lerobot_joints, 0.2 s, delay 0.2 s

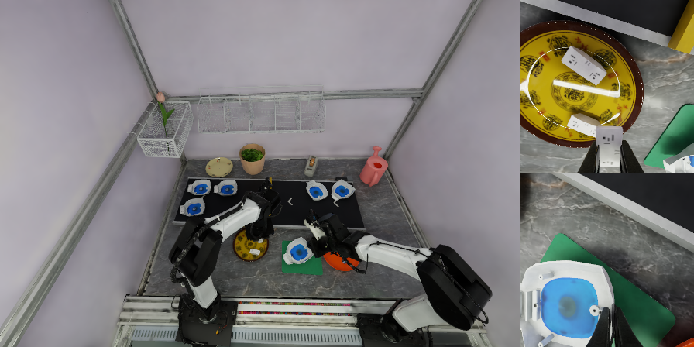R joints 39 91 43 -12 -11 10, 253 -57 43, 27 46 -85, 57 -78 -25, 5. L joints -32 97 68 -61 0 -49, 252 145 79, -2 0 -100, 29 -96 0, 18. Camera -100 89 894, 64 8 -76, 9 -100 -3
{"right_j1.pos": 39.5, "right_j2.pos": 90.6, "right_j3.pos": 42.6, "right_j4.pos": -11.8, "right_j5.pos": -10.8, "right_j6.pos": 9.7, "right_grip.pos": 5, "left_j1.pos": -32.0, "left_j2.pos": 97.3, "left_j3.pos": 68.4, "left_j4.pos": -60.8, "left_j5.pos": 0.0, "left_j6.pos": -49.0, "left_grip.pos": 19}

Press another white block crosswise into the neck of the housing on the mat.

{"right_j1.pos": 55.9, "right_j2.pos": 85.3, "right_j3.pos": 40.0, "right_j4.pos": -16.9, "right_j5.pos": 17.0, "right_j6.pos": 56.8, "right_grip.pos": 0, "left_j1.pos": -32.0, "left_j2.pos": 97.3, "left_j3.pos": 68.4, "left_j4.pos": -60.8, "left_j5.pos": 0.0, "left_j6.pos": -49.0, "left_grip.pos": 0}
